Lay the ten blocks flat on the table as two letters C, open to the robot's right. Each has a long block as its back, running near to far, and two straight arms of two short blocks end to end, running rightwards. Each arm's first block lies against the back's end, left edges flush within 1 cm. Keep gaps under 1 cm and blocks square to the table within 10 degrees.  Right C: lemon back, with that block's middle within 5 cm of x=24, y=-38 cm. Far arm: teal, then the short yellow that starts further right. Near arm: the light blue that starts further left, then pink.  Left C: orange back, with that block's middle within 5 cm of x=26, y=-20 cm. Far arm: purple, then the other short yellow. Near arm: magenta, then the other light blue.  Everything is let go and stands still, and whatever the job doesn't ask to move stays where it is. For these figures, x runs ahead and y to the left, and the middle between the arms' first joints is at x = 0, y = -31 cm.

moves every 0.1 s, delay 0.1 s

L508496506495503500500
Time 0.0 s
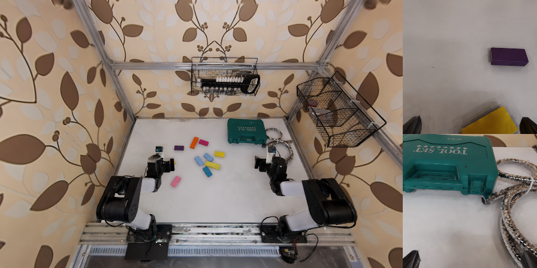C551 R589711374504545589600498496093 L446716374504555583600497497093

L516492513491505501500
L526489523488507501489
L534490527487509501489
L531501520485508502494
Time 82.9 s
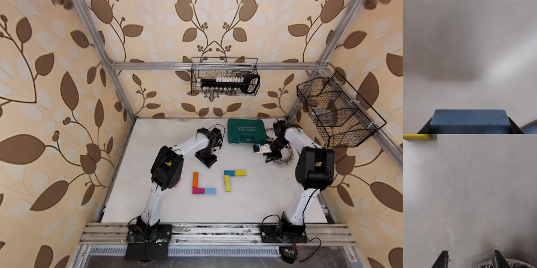C551 R591712371480598500502501600040 L507715362499600498572500431060

L524486468501478499490
L526486467502479498490
L527487468502478497490
L526488470502478497490
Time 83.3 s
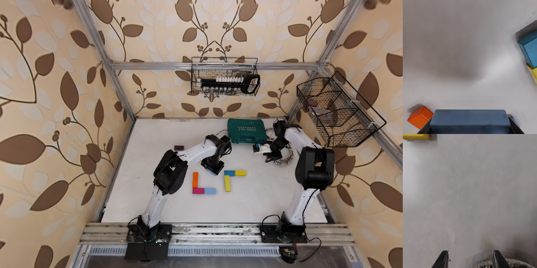C551 R591712371480598500502501600040 L515715350497600498583501444060

L528489470502478497490
L529489470503478497490
L529490469502478497490
L529492469502478497490
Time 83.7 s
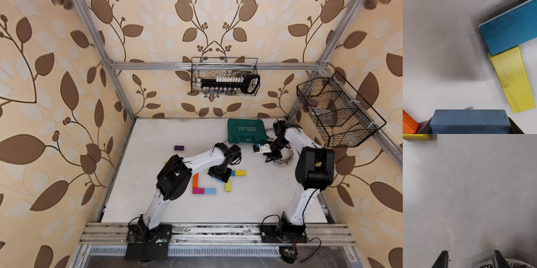C551 R591712371480598500502501600040 L524716339497600498591502458060

L528494469501478497490
L529496470501478497490
L529500470501477497490
L530504472501476498490
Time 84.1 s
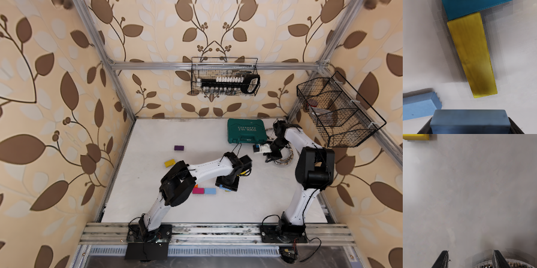C551 R591712371480598500502501600040 L532716327499600499597501474060

L525506479500478498490
L520512487500481499490
L514516493500483499490
L510519499500487499490
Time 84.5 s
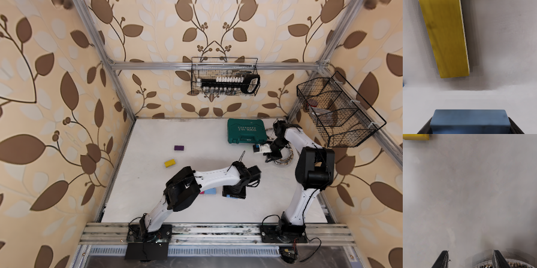C551 R591712371480598500502501600040 L538718320499600499599501488060

L506520503500491499490
L502518503499495500490
L500516504499497500490
L501513506
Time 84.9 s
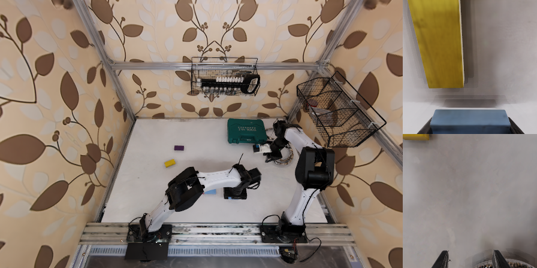C551 R591712371480598500502501600040 L539723320501600500600499496060

L500512506
L500511506
L498508508
L496506511
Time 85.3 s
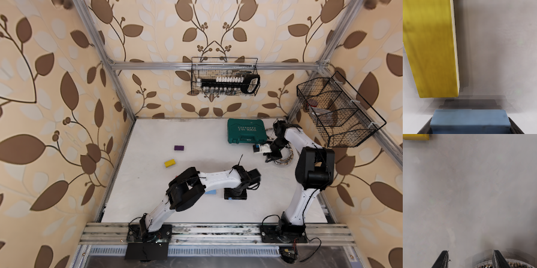C551 R591712371480598500502501600040 L540725321502600500600498496060

L496504512
L496503510
L498503507
L499502505
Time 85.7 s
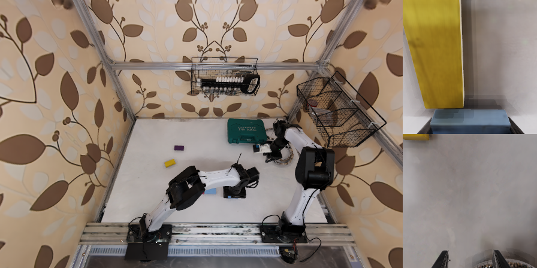C551 R591712371480598500502501600040 L539726323502600500600498497060

L499502504
L499503504
L499503504
L500502504
L500499503
L501497502
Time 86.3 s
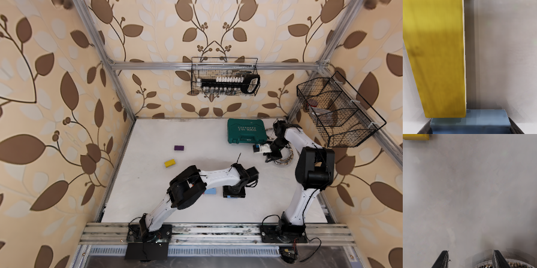C551 R591712371480598500502501600040 L539727324501600499600499497060

L500498500
hold
hold
hold
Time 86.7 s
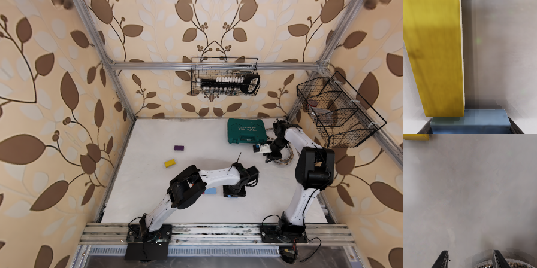C551 R591712371480598500502501600040 L539726324501600499600499497060

hold
hold
L500499500500499500514
L500499500500499500514
L500499500500499500513
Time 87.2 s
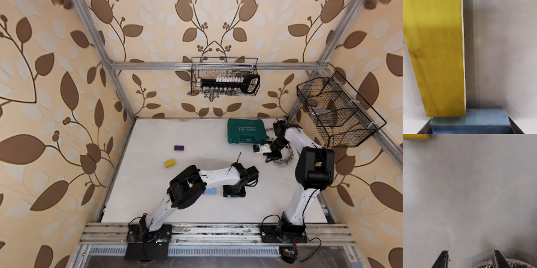C551 R591712371480598500502500600040 L539726324500600499600499497066

hold
hold
hold
L501488500
L501477500
